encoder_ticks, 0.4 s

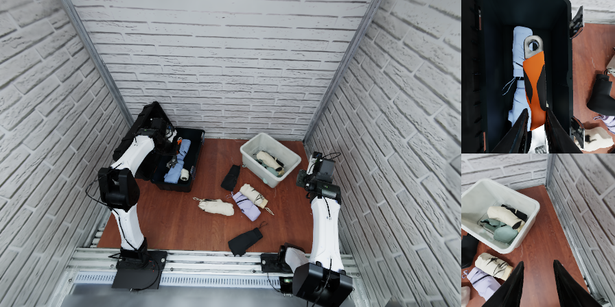R joints -17 61 63 -48 -1 -2, 296 -392 250, 66 -19 -73, -27 -96 1, 45. L joints -4 115 106 -56 11 -2, 482 235 167, 39 -21 -90, -12 -98 18, 24. Camera -120 -50 915, 63 -1 -78, 2 -100 3
1857,2747,2764,1507,2032,2030,45,2002,3360,3255,1414,2168,2022,24

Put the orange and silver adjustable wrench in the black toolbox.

1857,2747,2764,1507,2032,2030,46,1981,3674,3635,1363,2197,2012,0
